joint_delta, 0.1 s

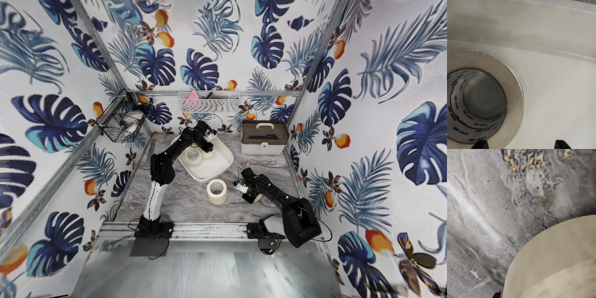R joints 24 71 37 -52 -1 -30, 173 -224 37, 6 5 -100, 80 -60 2, 24. L joints -28 134 131 -62 7 15, 483 33 136, 32 -30 -90, -69 -73 0, 46. Camera -152 -79 891, 64 1 -77, 1 -100 0

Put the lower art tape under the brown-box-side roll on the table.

R495512483512492496476 L506540568477511511501
